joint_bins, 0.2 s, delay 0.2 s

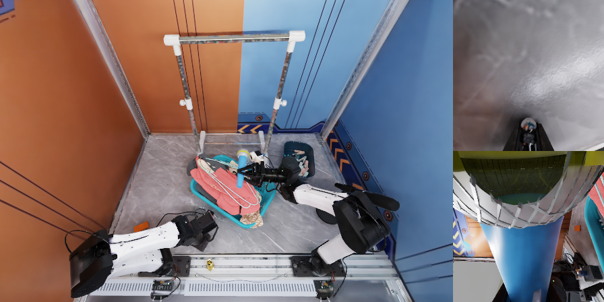R joints 27 90 44 51 -60 93, 281 3 255, 5 100 2, 1 2 -100, 28. L joints -59 61 25 -44 -6 -29, 100 171 14, 17 -9 -98, -49 -87 0, 17. Camera -127 57 878, 64 0 -76, 0 -100 0

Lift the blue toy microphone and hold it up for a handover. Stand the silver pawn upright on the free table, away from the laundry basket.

128 128 128 128 128 128 0 128 129 129 128 128 128 0
